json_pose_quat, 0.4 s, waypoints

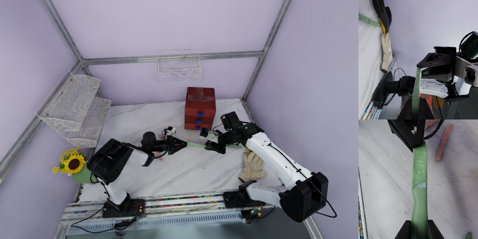R 219 -134 192, 17 60 -78, 96 -27 0, 17. L 245 -20 179, -2 -100 0, 2 0 100, 6. Camera -126 19 847, 63 -3 -78, -7 -100 -2
{"right": {"position": [0.219, -0.134, 0.192], "rotation": [0.199, -0.754, -0.569, -0.262], "gripper": 0.017}, "left": {"position": [0.245, -0.020, 0.179], "rotation": [0.709, 0.706, -0.001, -0.014], "gripper": 0.006}}

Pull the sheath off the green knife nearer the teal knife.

{"right": {"position": [0.203, -0.161, 0.180], "rotation": [0.187, -0.773, -0.563, -0.225], "gripper": 0.000}, "left": {"position": [0.272, 0.002, 0.177], "rotation": [0.706, 0.707, 0.040, 0.022], "gripper": 0.000}}
